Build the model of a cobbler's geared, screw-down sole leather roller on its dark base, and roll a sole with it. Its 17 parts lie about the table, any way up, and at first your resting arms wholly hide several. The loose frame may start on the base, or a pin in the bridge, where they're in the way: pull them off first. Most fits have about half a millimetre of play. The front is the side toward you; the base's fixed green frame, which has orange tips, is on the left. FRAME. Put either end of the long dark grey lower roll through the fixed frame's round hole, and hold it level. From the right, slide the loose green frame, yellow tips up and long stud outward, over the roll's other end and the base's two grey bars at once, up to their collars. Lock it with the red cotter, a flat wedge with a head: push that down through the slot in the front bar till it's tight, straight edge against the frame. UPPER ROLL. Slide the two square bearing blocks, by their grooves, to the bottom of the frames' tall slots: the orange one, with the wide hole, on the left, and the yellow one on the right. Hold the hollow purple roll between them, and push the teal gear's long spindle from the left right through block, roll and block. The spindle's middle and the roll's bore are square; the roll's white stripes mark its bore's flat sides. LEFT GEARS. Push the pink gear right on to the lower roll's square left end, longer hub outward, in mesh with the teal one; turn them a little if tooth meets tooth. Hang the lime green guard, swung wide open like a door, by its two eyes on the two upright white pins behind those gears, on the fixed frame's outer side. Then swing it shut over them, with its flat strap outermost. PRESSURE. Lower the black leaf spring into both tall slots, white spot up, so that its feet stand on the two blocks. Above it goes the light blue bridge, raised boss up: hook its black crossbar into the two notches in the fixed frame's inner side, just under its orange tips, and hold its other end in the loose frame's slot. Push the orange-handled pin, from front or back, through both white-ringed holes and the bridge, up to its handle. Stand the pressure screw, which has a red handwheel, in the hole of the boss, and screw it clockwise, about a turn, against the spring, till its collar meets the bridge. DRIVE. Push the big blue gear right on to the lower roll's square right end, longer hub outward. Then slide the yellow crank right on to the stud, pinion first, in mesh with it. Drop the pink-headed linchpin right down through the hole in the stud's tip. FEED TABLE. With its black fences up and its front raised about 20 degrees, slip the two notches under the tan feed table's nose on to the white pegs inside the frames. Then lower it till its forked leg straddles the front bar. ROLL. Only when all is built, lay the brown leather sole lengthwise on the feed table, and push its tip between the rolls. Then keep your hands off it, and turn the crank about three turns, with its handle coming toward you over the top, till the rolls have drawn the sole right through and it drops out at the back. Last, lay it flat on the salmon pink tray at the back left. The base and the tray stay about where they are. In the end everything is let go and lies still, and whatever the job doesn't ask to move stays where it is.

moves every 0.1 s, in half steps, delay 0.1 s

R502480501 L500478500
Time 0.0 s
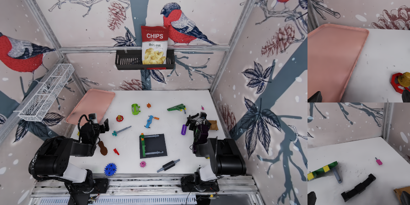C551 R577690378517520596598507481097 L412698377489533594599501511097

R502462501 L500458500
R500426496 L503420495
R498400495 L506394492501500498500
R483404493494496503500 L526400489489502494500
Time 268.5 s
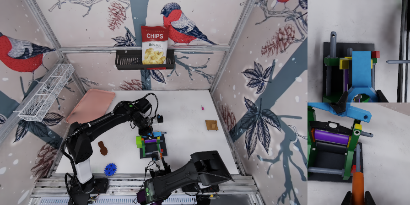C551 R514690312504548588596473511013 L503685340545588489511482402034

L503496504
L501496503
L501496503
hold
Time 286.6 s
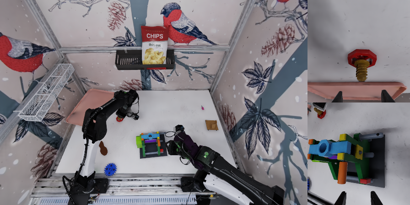C551 R524684330450569552586548518026 L442706390458588524463507408046

R451448512530462529500 L477524506497504519500
R453448507526468523500 L477524506497504519500
R460452504519476519500 L480522503496502516500
R467460503515484515500 L484518501495502513500
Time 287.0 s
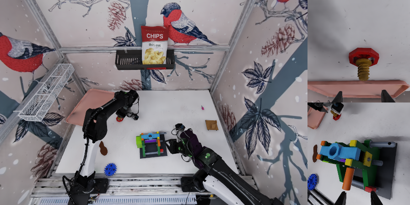C551 R522683332439561550579553532026 L441707391455586525461506408046

R471466503513488514500 L488508501498500508500
R475468505512490511500 L493498501
R477470506512492511500 L496496498
R482478504509494509500 L498496499
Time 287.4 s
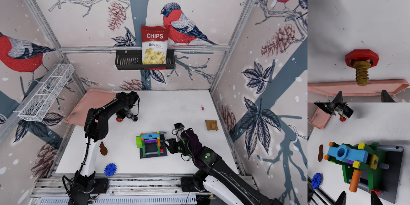C551 R520681332435557550576554537026 L440709392451584524460503408046

R489484503506496506500
R496494503
hold
hold
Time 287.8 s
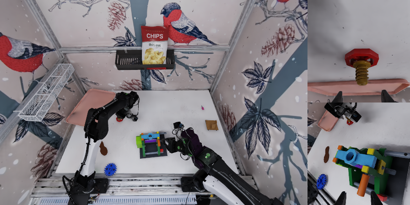C551 R518678332431553550573556541026 L439709392451584524460503408046

hold
R502504501
hold
hold
hold
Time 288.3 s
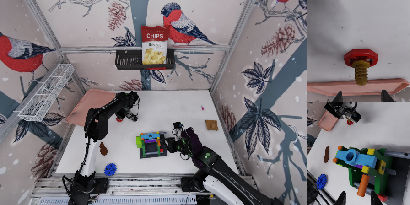C551 R518678332431553550573556541026 L439709391451584524460502408046

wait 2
L494510503
L488520505
L486526506
L486528509
L493524510
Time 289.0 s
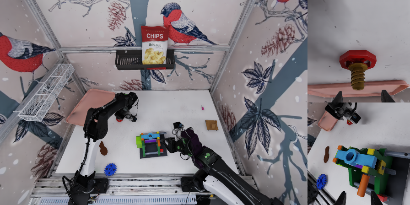C551 R518678332431553550573556541026 L437711391450584522461501408046

L496524512
L497524510
L497520510
L496522507
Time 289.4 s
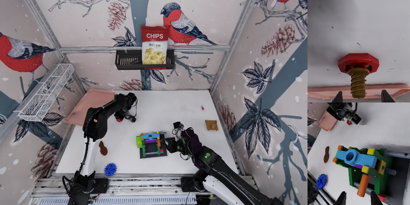C551 R518678332431553550573556541026 L435714392450584523461502408046

L496524507
L499520506
L502516505
L501516503
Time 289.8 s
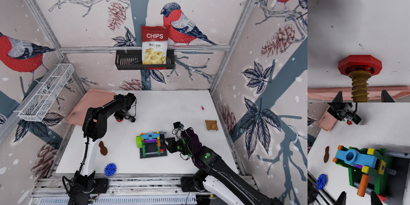C551 R518678332432553550573555541026 L435715393451584523461503408046

L502516501
L502516501
L502514501
L502512501498502499488
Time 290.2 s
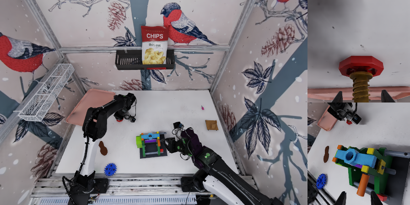C551 R518678332432553550573555540026 L435715393451584524461503408046

L500510500498500499488
L500508500498500499493
L501508498
L501506498
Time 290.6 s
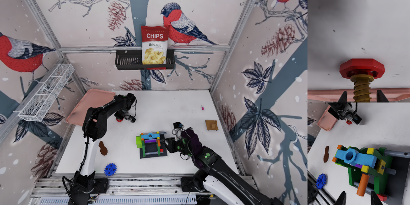C551 R518678332432553550573555540026 L435716393452584524461503408035

hold
L501500498499500502490
L500500500499500502490
L500500500500500500494
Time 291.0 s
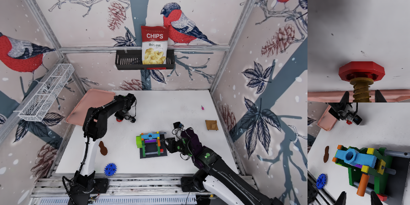C551 R518678332432553550573555540026 L435717393452584523461503408029

hold
L500494500
L500494500
L500496500500500500475
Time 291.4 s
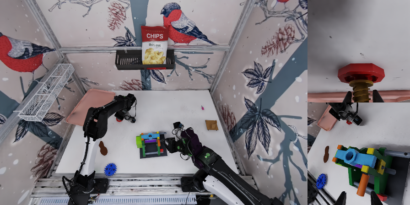C551 R518678332432553550573555540026 L435717393451584523461502408026

L500496500500500500475
L500496500500500500481
L500496500500500500482
L500496500500500500482
L500496500
L500496500
L500496500
L500496500
L502496501
L502496501
L502496501
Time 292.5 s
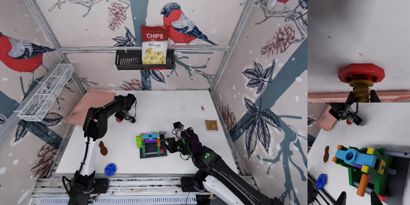C551 R518678332432553550573555540026 L435717393451584523461502408020

L501496503
L501496503
L501498503
L501498503
L501498503
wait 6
L504468502
L504438502504500497490
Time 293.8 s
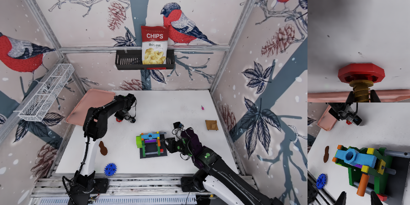C551 R518678332432553550573555540026 L435717393451584523461502408020

L525442504515490476490
L545458501523480456490
L566470503531470437490
L580482511537466425490
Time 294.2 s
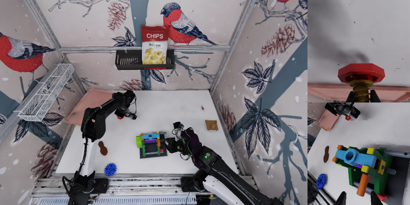C551 R518678332432553550573555540026 L439710394460588527465513407020

L590484518538466416490
L597478522539466410490
L605460524537470404490
L607442525537472400490
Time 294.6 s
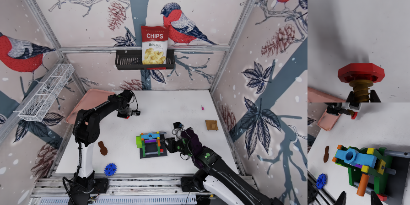C551 R518678332432553550573555540026 L450710393487593535489534407020

L608424519535478396490
L608412514531484394490
L607396502527492392490
L606386493526498391490
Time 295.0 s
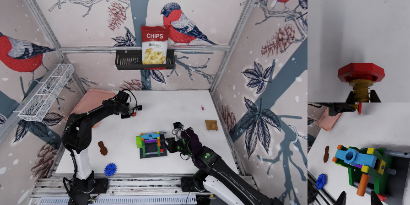C551 R518678332432553550573555540026 L464703393522585547518544412020

R501486514500494500509 L602374475522508390490
R500472530502486501509 L597364461519516390490
R485438558511470506525 L592356442519528392490
R464406569520452513520 L587350426517538396490
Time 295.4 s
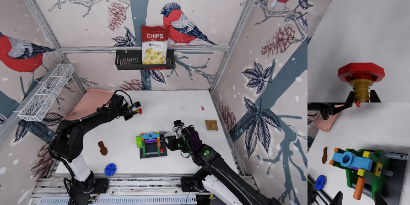C551 R519678336432555549573556539039 L477690387558563552538535414020

R437386577534432520526 L576354407513550403490
R418376579546422529516 L569360396512558409490
R414388572551422532509 L553378392512562425490
R421400564555428533500 L540396390512562439490
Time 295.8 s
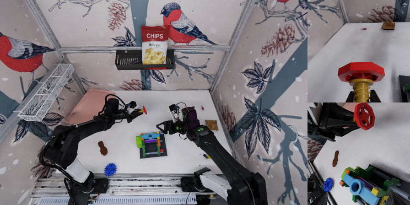C551 R512666352419547534558558557069 L487675375587530539535518408020

R428428539545446526500 L526414399514556453490
R432454518535464519500 L516430406514550465490
R454468501525478513500 L507450431512536477490
R471470496519486510500 L505468453512524486490
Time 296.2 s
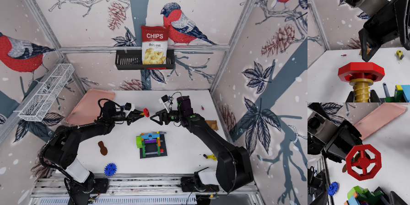C551 R501660359408534521537553576070 L491665363598508518517514402020

R488474501514492507500 L502480470509514491490
R493480501511494506500 L501488478507508495490
R494484499507494504500 L500494482505506496490
R495486497507494504500 L499496484505504496490
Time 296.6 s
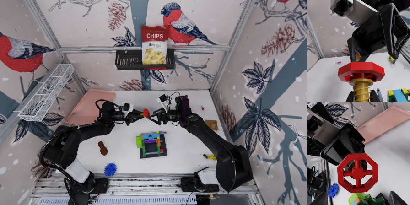C551 R499658359407531520534550580070 L491662360599504512511515402020

R495488497505496503500 L500496487506504497490
R496490500506496501500 L502494492
R497494501 L502494496
hold
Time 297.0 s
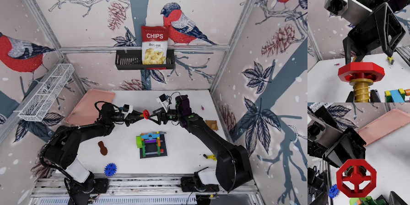C551 R499656359406529519532549581070 L491662358599503510509517402020

hold
R501504498
R501504498
R500504500
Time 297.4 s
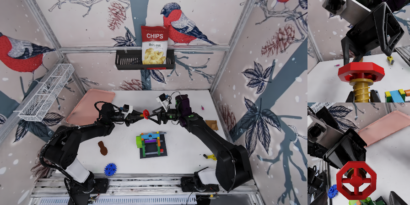C551 R498656359406529519531547582070 L491661358600502510509518402020

R500504500
R500504500
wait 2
R496500498
R494498499
R491500500
R489500503
R484502509
R480502512
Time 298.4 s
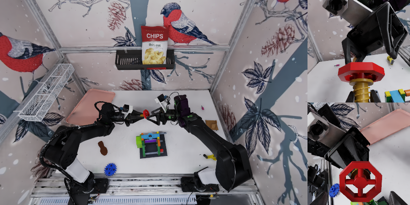C551 R496656358406529516529548583070 L491661358600502510509518402020

R485500515503506499500
R487496516503508499500
R487494516504508502500
R484494517504506502500
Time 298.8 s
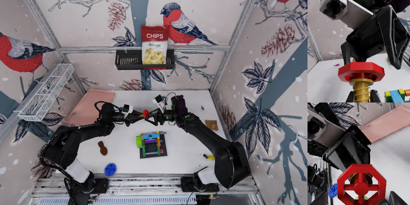C551 R494658358406530516529548583070 L491662358599502510509517402020

R487496516502506501500
R489498517502506501500
R487494516502508501500
R490492515502508501500
